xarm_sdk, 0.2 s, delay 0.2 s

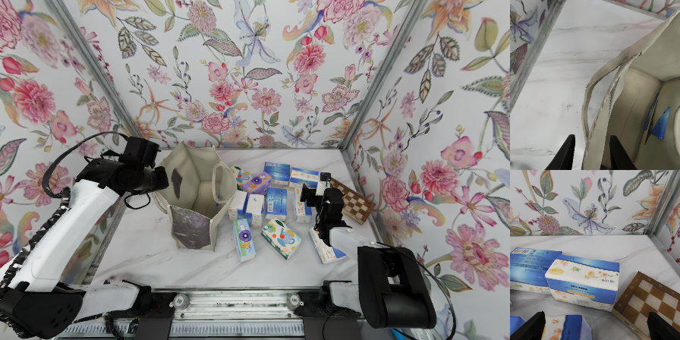R 389 -315 139, 94 -6 -33, -6 -100 1, 95. L 322 271 269, 53 19 -83, 33 -94 0, 35. Camera -59 -61 793, 64 0 -77, 0 -100 0
right.set_servo_cartesian([388.5, -315.4, 139.2, 178.9, -70.6, -2.2])
right.set_gripper_position(850)
left.set_servo_cartesian([322.4, 270.9, 268.5, -180.0, -34.1, 19.5])
left.set_gripper_position(313)

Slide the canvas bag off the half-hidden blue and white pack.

left.set_servo_cartesian([323.1, 271.8, 267.6, -179.6, -34.1, 19.2])
left.set_gripper_position(111)
